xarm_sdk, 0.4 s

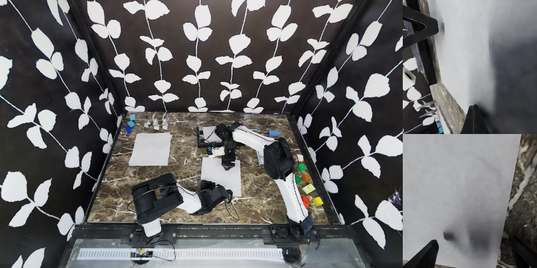R 346 -48 20, -15 2 -99, 98 -14 -15, 87. L 229 57 18, 79 -12 -60, -59 8 -80, 0. Camera -134 115 885, 62 -2 -79, -2 -100 2
right.set_servo_cartesian([346.5, -48.3, 20.2, -171.6, 0.2, 82.1])
right.set_gripper_position(800)
left.set_servo_cartesian([228.6, 57.3, 18.4, -126.8, -0.4, -98.4])
left.set_gripper_position(0)

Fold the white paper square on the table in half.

right.set_servo_cartesian([343.6, -49.8, 19.4, -170.7, 0.5, 82.0])
right.set_gripper_position(806)
left.set_servo_cartesian([224.4, 67.8, 5.9, -127.9, 1.2, -97.9])
